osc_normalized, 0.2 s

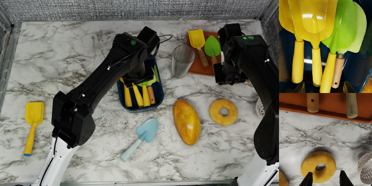R 381 -317 127, 10 -24 -97, -2 -97 24, 35. L 400 -2 100, 7 -8 -99, 30 -95 10, 49. Camera 8 7 881, 41 -1 -91, -3 -100 0

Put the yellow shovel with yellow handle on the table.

[0.000, 0.000, 0.000, 0.000, 0.000, 0.000, 0.20, 0.002, 0.002, -0.001, -0.004, 0.002, -0.003, -0.09]
